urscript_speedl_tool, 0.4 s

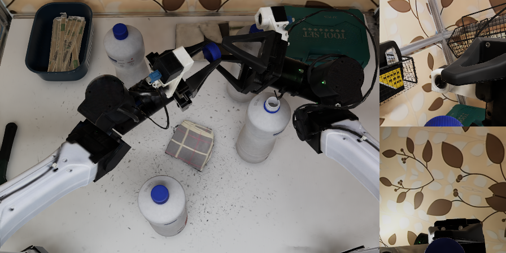R 52 489 349, -95 -24 22, -19 96 22, 76. L 26 488 344, 82 -19 54, 57 28 -77, 29. Camera 854, -1 92 40, 100 1 0

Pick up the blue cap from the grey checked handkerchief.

speedl(in_tool([0.000, 0.000, 0.000, 0.00, 0.00, 0.00]), a=5) # right
rq_move(40) # right
speedl(in_tool([-0.007, 0.018, 0.016, 0.01, 0.02, 0.00]), a=5) # left
rq_move(215) # left
